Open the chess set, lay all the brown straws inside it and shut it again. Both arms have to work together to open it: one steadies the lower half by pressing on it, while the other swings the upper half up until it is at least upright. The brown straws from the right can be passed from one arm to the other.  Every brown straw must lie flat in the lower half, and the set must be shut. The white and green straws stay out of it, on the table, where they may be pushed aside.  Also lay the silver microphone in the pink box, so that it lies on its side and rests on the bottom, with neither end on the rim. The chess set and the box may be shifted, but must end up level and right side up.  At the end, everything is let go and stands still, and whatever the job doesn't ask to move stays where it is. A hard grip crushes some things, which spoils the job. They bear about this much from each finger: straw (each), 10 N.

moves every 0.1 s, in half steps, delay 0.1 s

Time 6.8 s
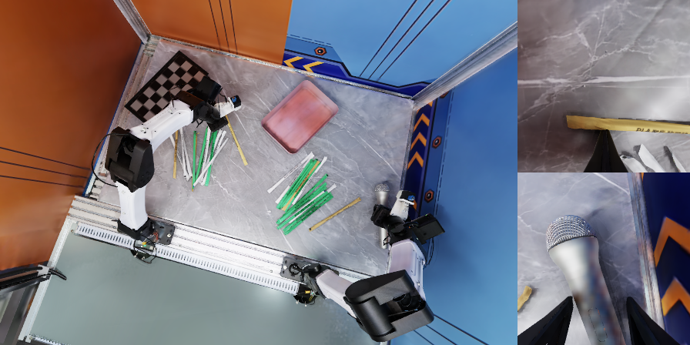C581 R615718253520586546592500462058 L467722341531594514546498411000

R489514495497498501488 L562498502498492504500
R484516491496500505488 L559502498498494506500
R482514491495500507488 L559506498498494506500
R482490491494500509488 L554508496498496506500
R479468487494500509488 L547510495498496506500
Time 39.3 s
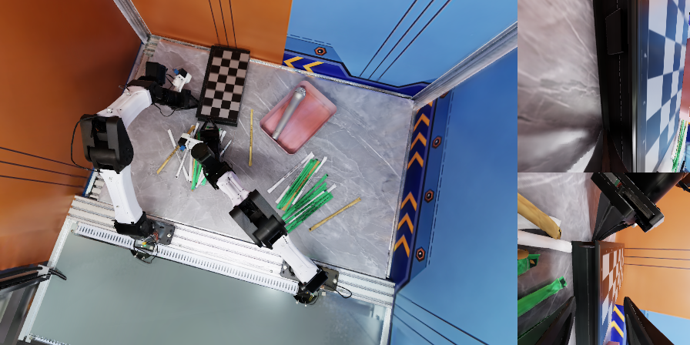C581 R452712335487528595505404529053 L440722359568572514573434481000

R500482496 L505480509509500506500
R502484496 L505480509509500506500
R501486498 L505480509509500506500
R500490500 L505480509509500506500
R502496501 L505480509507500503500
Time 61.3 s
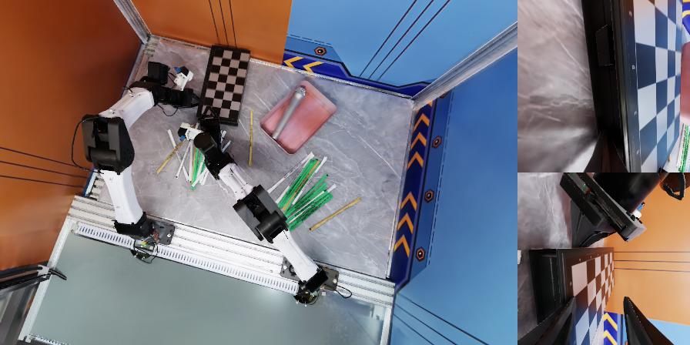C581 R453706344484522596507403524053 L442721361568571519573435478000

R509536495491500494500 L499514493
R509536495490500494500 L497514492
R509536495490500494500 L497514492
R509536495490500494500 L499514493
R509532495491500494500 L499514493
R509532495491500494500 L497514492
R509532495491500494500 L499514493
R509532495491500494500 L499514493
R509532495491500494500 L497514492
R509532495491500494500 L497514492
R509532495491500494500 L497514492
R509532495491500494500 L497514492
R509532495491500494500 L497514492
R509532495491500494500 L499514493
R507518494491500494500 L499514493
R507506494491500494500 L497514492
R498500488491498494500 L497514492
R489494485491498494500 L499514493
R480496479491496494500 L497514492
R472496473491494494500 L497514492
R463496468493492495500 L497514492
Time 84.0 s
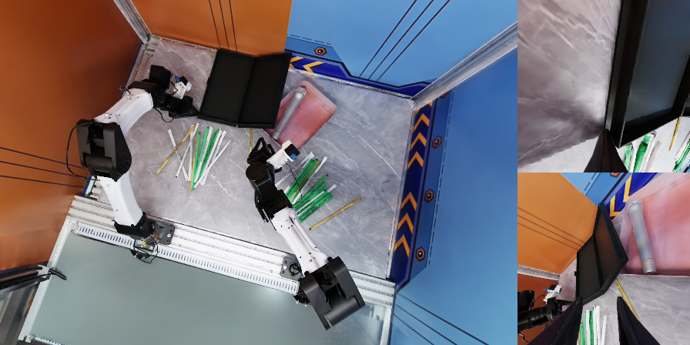C581 R505686305504543590562569464039 L440721347550586508587451493000

R593624305412506430500 L626382441541482521540
R598620302412508430500 L625392443542478519540
R591612313421506435500 L611398450541472521525
R586604321430506439500 L605400450539470520500
R578604350443504449500 L608400447537470515500
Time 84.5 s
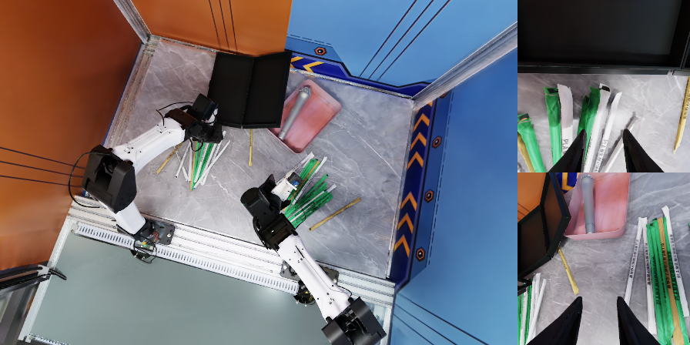C581 R514696275520568570577533446039 L461717321520597514598481489039

R571604378455504458500 L616398439536470512500
R566596412465506464500 L628400451535474504500
R554584436472506469500 L638416457532476496500
R543558457476504473500 L612456468522480489500
R538546466479502476500 L583482476514482486500
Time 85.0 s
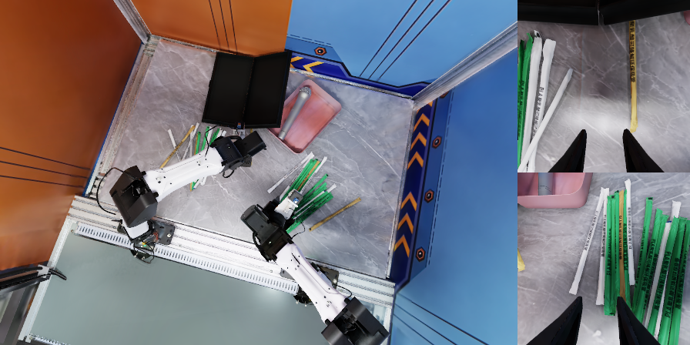C581 R520708260530575559580514442039 L483712302499596529599504491039

R534536471481502477500 L552488493511484483500
R534534471482502480500 L542482513512486477500
R534534471481502477500 L544462524512488470500
R534534469481502477500 L548452526511490468500
R532530470482502480500 L550448527509492467500
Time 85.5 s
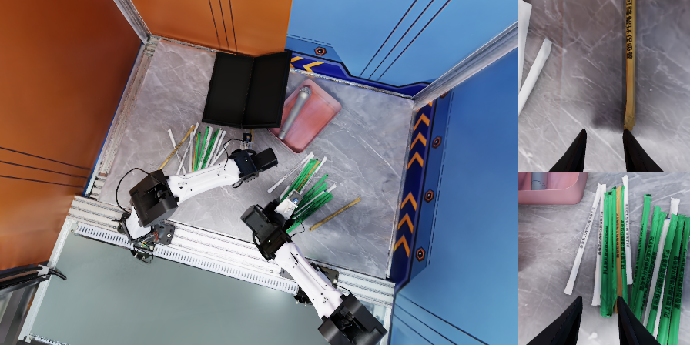C581 R521710260531576557580511441039 L485720297489595530599513495039

R525518476486500486500 L552446526509494467500
R517508485491500490500 L552446526509494467500
R507502492496500494500 L553446524509494467500
R504502495 L549448522508496469500
L543450517506496474500
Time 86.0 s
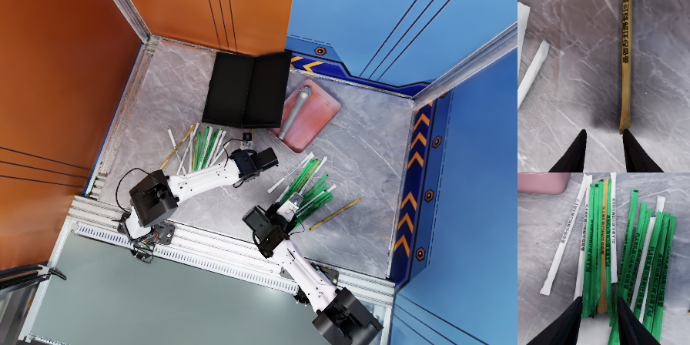C581 R525713256537577552580502440039 L486719298492595531600509497039

L531454513505498478500
L520464508503498486500
L505482504500500494500
hold
L494510498
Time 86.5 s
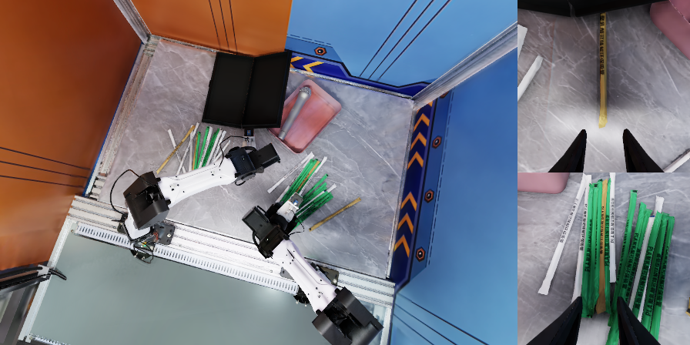C581 R525713256538577552580501440039 L492712300502594534600498498039

L494510498
L495508496
L495508496
L494508498
L494508498
L496508498
L496508498
L496508498
R488506487501502503470 L500518515499502502477
R479514472503504503470 L503528534502504501477
R468524463501502503484 L502542542501502503488
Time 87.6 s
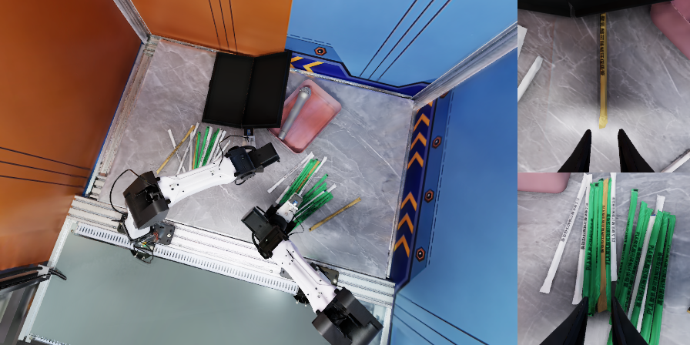C581 R523713256537577553580503441018 L491712300502594534600498498023

R471530460500502500500 L503552545
R485532472 L507548531
R500532483499504497500 L514538519
R512528492499506497500 L515528510
R508522497 L509530506
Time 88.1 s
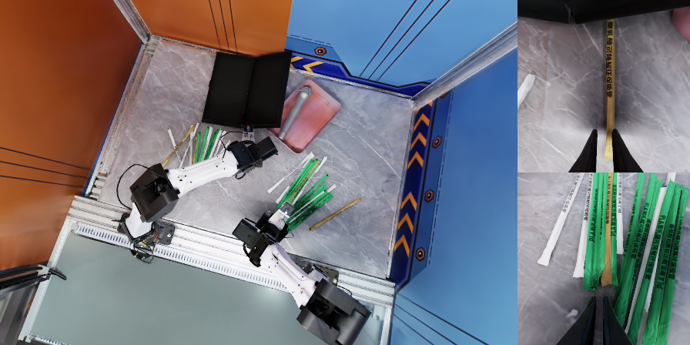C581 R518720249536577553581502442010 L490720306501594534600500498017

R501512503500502500500 L504530502
R498506506500498500500 L500530500
R505502515 L500524500
R513500521 L500522500
R520500525 L498520499
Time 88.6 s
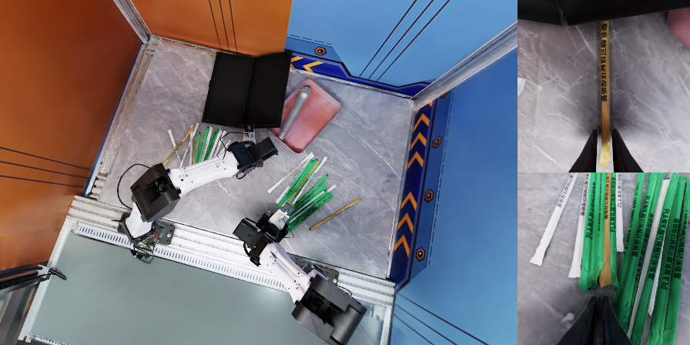C581 R519722250536577553581502441010 L491721307502594535600498497017

R521498528 L498522499
R518498529 L498518499
R517498528 L498514499
R515498528 L498506499
R513498527499494502500 L498506499
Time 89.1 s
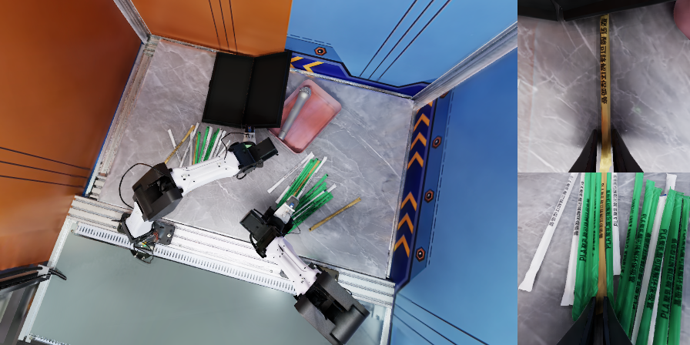C581 R524722255539576553580501440010 L491723306502594535600499497017

R512498524499496502500 L498506499
R512498524 L498506499
R507498516498498504500 L498506499
R501498509 L498506499
R490502498498496506500 L498506499
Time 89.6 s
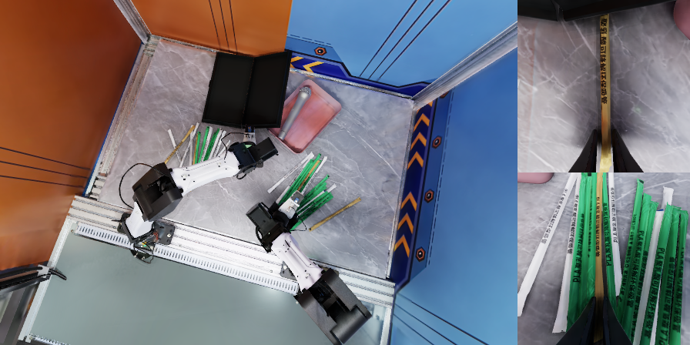C581 R528722259540575552579500439010 L491723306502594535600499497017

R483504493498496506500 L498506499
R486504492498496506507 L499506497
R487504495498498506507 L499506497
R493504495496500505505 L498506499
R495504496496500505500 L498504499
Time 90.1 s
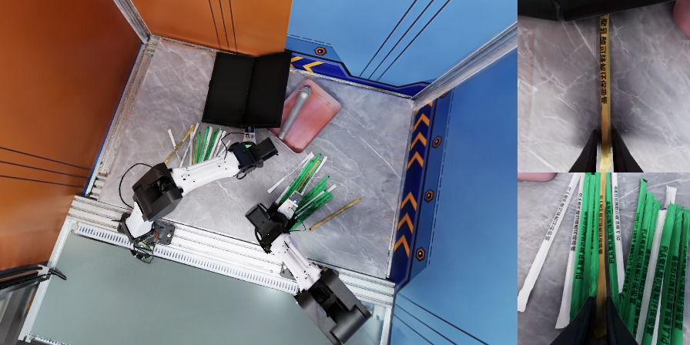C581 R527722259540575553580500440016 L491723306502594535600499497017

R493504497 L498506499
R493504497498498506500 L498506499
R492502499 L499506497
R493502497 L499506497
R494504498 L498506499
R494504498 L499506497
R497504497 L499506497
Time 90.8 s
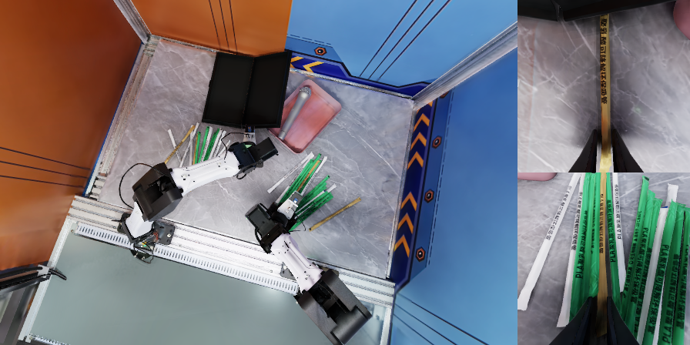C581 R526722259539576553580501440017 L491723307502594535600499497017

R499502497 L498506499
R499502497 L499506497
R499504497 L499506497
L498506499
R501502498 L498506499
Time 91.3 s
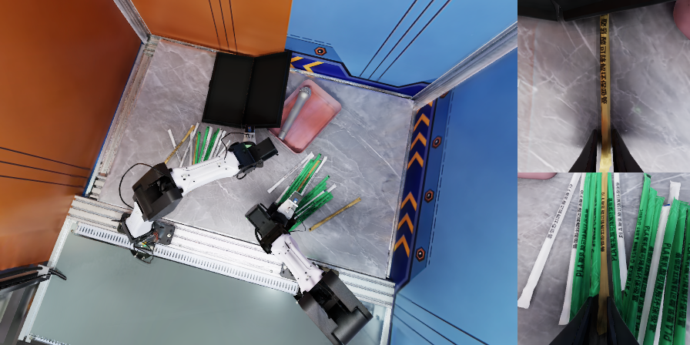C581 R526722258537576553580502440017 L491723307502594535600499497017

R503502499 L499506497
L498506499
L498506499
L499506497
L501508498
L501510498
L500510500497500501490
L499510497497500501490
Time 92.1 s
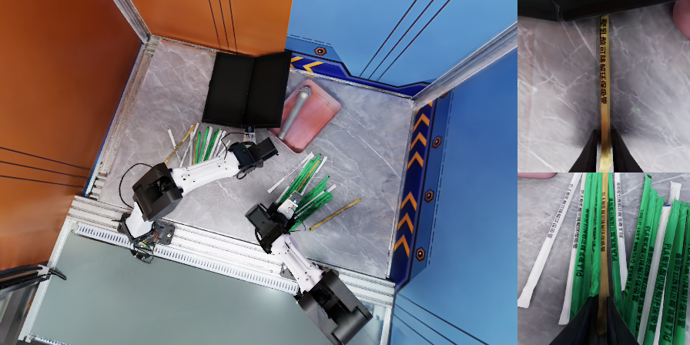C581 R526722258537576553581501441017 L491723307502594535600499497014

L499510497
L500510496
L500510496
L500510496
L500510496
L498510495497498503500
L507500492499498497500
L515490489499498491500
L514488465500498483500
L513488441499498476500
L509488419498498469500
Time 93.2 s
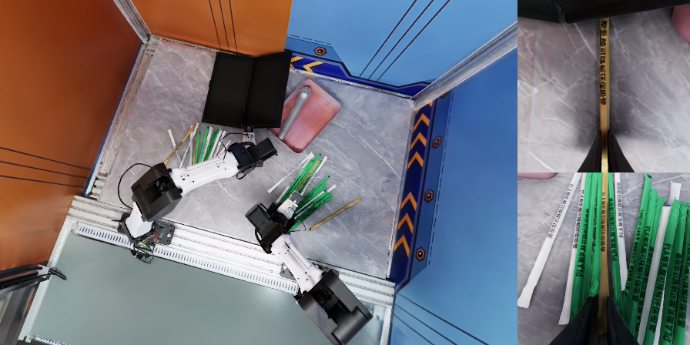C581 R526722258537576553581501441017 L491723307505593537600496499007

L512486397494500467500
L506488384491502468500
L501490382488502471500
L490486392487502479500
L482484400486504486500
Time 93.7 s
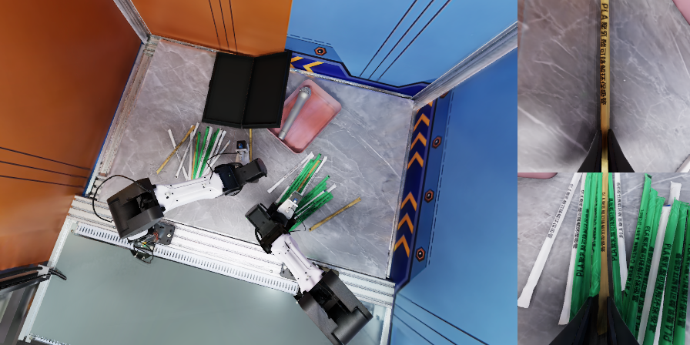C581 R526722258537576553581501441017 L491722292522590538597477498007

L483462426487504495500
L484438448490502498500
L491404475494500498500
L497370490499500491500
L500364500505500487500
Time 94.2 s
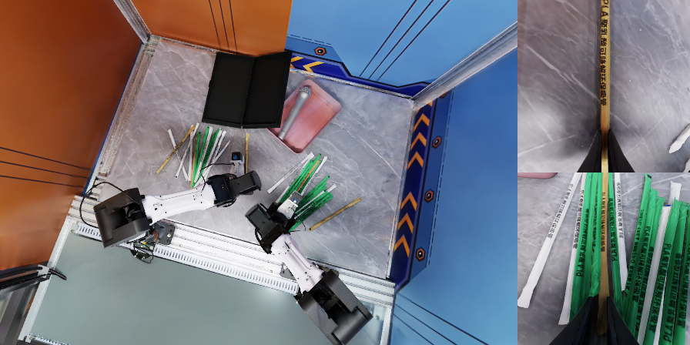C581 R526722258537576553581501441017 L486721281522593530597478498007

L498372506507498483500
L495408502507498488500
L497432503506498491500
L502442505506498490500
L506442507507498488500
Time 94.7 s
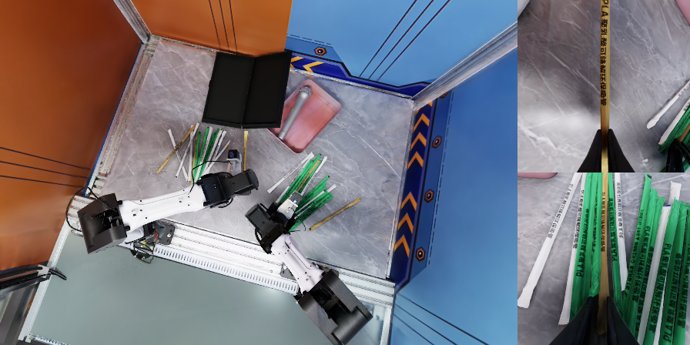C581 R526722258537576553581501441017 L485711280524592530597475498007

L508442507509498489500
L508442507509498489500
L508446507509498489500
L510456508508498490500
L508474507507498494500
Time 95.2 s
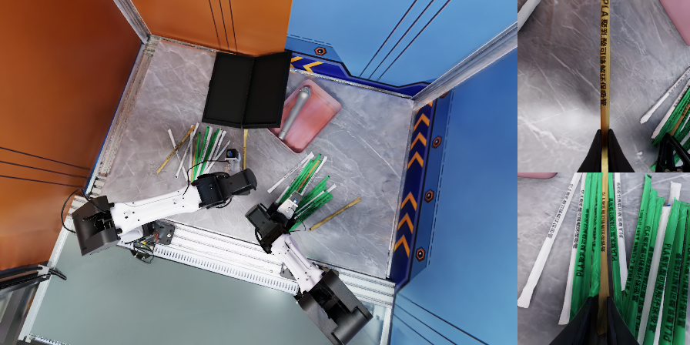C581 R526722258537576553581501441017 L486706280527591531596472498007

L502492505
hold
hold
hold
hold
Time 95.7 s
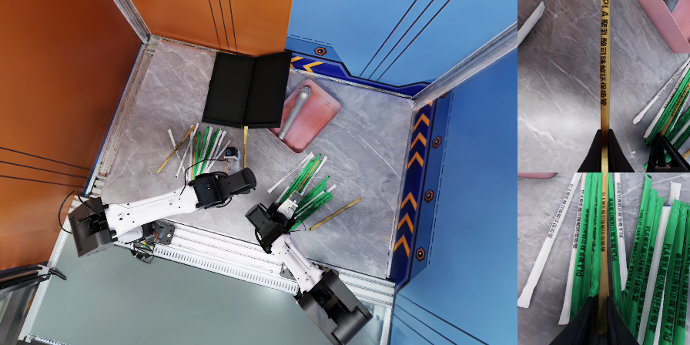C581 R526722258537576553581501441017 L486703281529590533595470498007

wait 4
R501504498 L486504518500510511500
R501506498 L472504538501518520500
R503506499498502499490 L452500586501522529500
R503506499498502499490 L439498624502524533500
R503506497498502499495 L428506645499524534500
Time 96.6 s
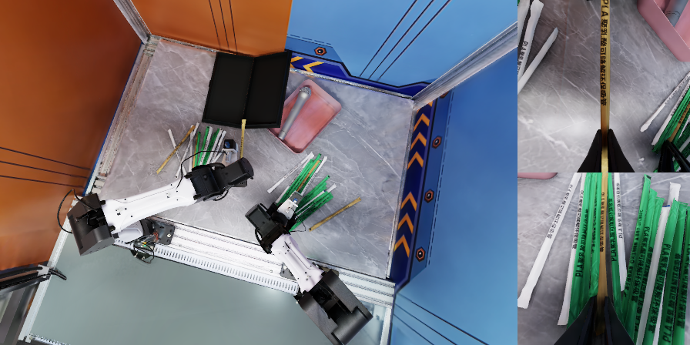C581 R526722258538576553581501441009 L482701290524591535597477494007

R505506493495502496500 L423512648496526535500
R507496492495502496500 L422518643496526531500
R507486492495502496500 L423518641494526526500
R510476485493502495500 L425526642494524521500
R515464480492504493500 L430532646493522517500
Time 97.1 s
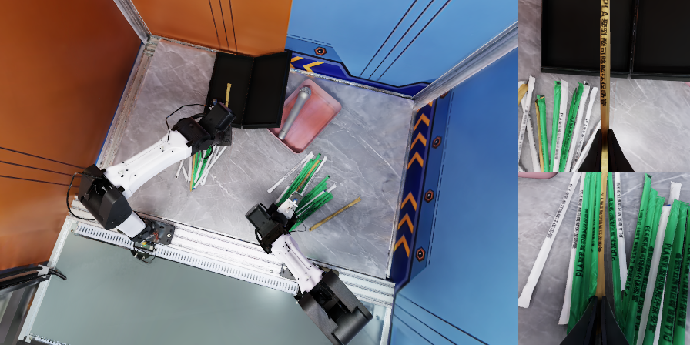C581 R526722258537577552581501441006 L465700324510593536599494490007

R505436483496504494500 L440544642495518511500
R494410489503504497500 L449552637495514507500
R480396502509502499500 L468560606494512504500
R477396510511504500500 L484566582496512500500
R481418514508504497500 L499576540494512500500
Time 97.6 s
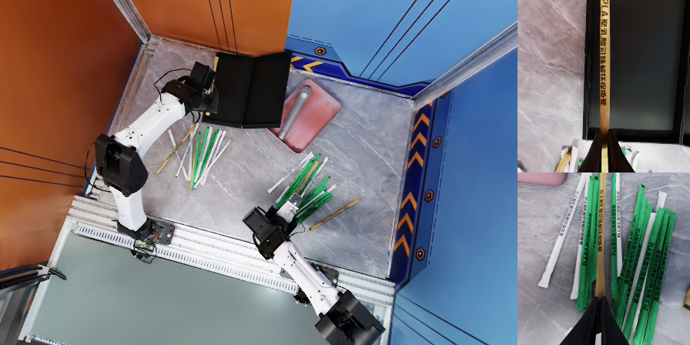C581 R523711255535579550582501442006 L452706353504593537599500488007

R487438516507506494500 L507580520494510500500
R497458512507506494500 L513570512494508498500
R504470510507504494500 L510560506495506496500
R507476509507504494500 L507546503495506496500
R506478511509504495500 L504538500495506496500
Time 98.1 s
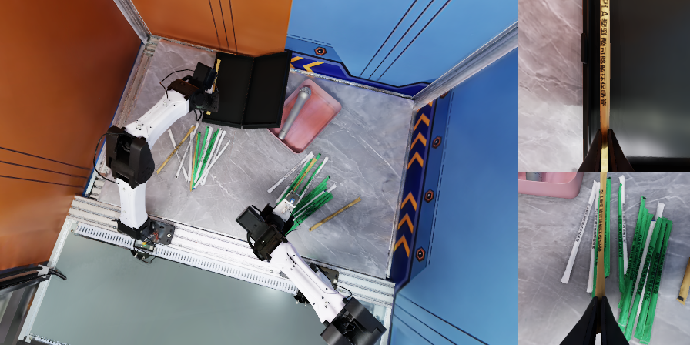C581 R520705256535579550581501442006 L452715357504593535599501485007

R504476510509504495500 L503536497494504498500
R504476512509504495500 L502536496494504498500
R504478512509504495500 L502536496494504498500
R504482512509502495500 L502536496494504498500
R504490506506502496500 L502530496494504500500
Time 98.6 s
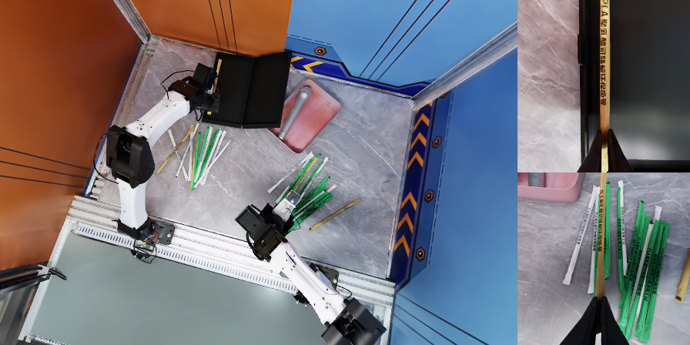C581 R520703257536578551581502441006 L452716357505593536599500484007

R503496503 L499520497
L500508500
hold
L501496503
L502496501
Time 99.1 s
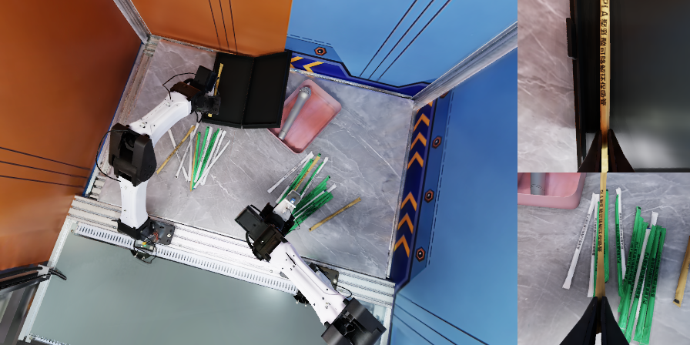C581 R521702257538576552580501440006 L452720357506594533598500483007

L502496501
L501496503
L499496502
L499496502
L499496502
L499496502
L499496502
L501496503501498498509
L502496501501498498509
R496500500498496499500 L499498497500498500506
R493502501496492498500 L496498494497498501500
R481486520497482503500 L496476488
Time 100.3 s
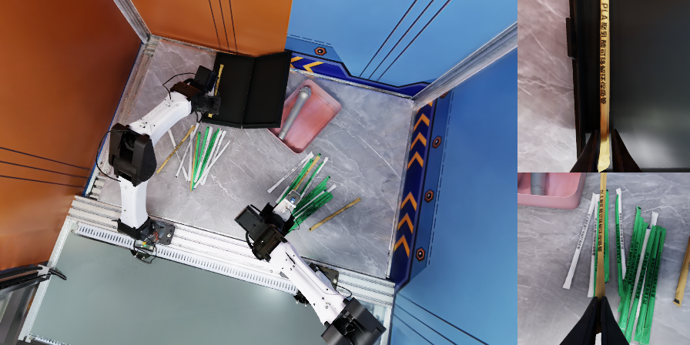C581 R521702257538576552580501440006 L452720357506594533598500483015

R470472537496474505500 L494452483
R451442573501464513500 L493420469503496499500
R440416601505458519500 L496384462509496495500
R428412624509454521500 L486384417511494494500
R418418637510452519500 L474406373509492495500
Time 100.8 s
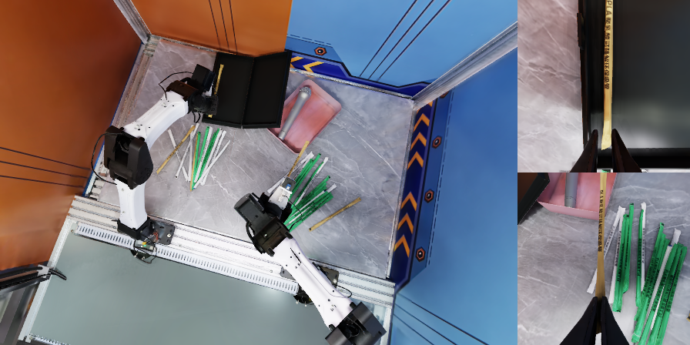C581 R515692269525577558588507452006 L451713353506595532599500484015

R409450644505454513500 L464452330503490499524
R405472647504456512500 L467480320502490501524
R402490650504460512500 L467490322502486501513
R402498650504464512500 L463490327504484500500
R401504654505466513500 L460486333507482499500
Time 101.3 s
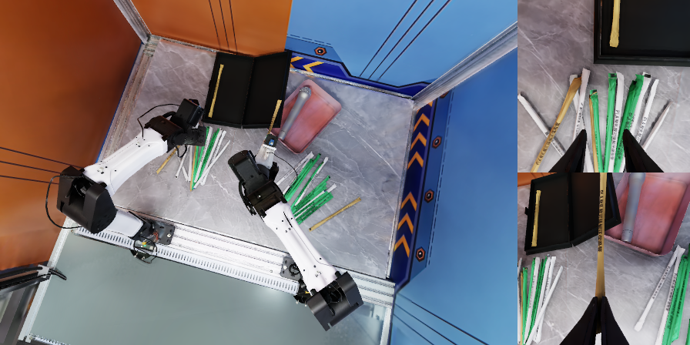C581 R499685298507577563595515471006 L443707318504595530599500487039

R401506654505468513500 L457488331507482499500
R410524651506472511500 L463494342508484497500
R415540649504476510500 L465502352508488497500
R429566637503482508500 L468524381504490500500
R437586628502486505500 L471544408501492503500
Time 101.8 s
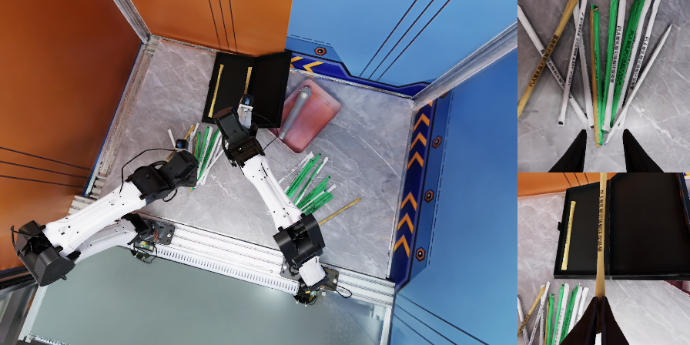C581 R481690330494575566596522485006 L438705285507594534599496489039

R452586601502488505500 L468556446500490506500
R462576584502490505500 L472556469499492508500
R478566554502492505500 L482530491503492503500
R487558538503492503500 L492514499506496502500
R496562520501494503500 L496506500506498502500
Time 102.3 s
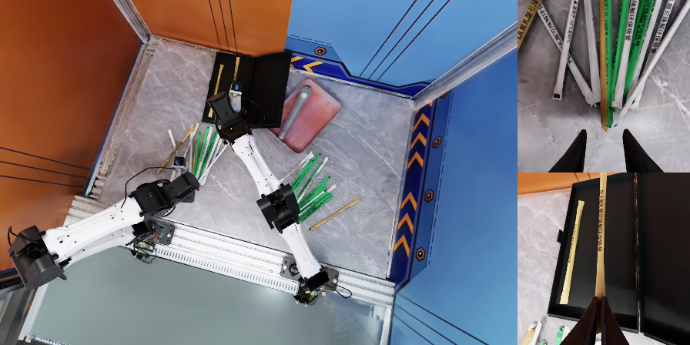C581 R473707347490574566597523488006 L434713275505595532600498492039

R497562518503494503500 L492506499
R498556514501494503500 L488506497502498505500
R500554511 L486508497502498505500
R501540509 L489506495
R501530509 L493504497
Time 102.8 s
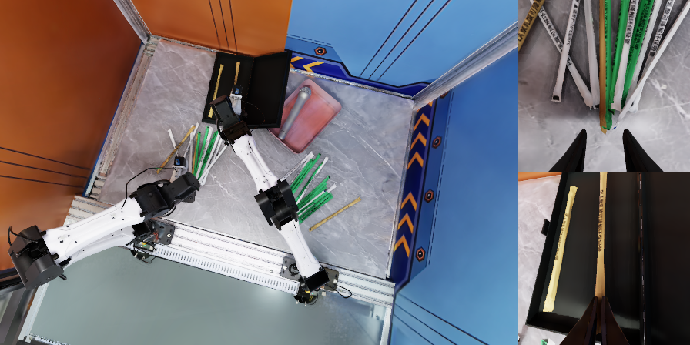C581 R473715348490575566597523489006 L434714275504594533600498493039

R501522509
R501518509
R501520507
R500520506
R500520504
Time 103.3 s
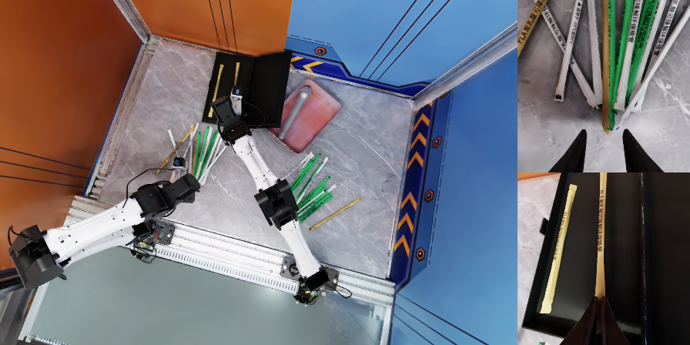C581 R473716349489574566597523490006 L434714275503594534600499493039

R499514502
R498508499
hold
hold
hold
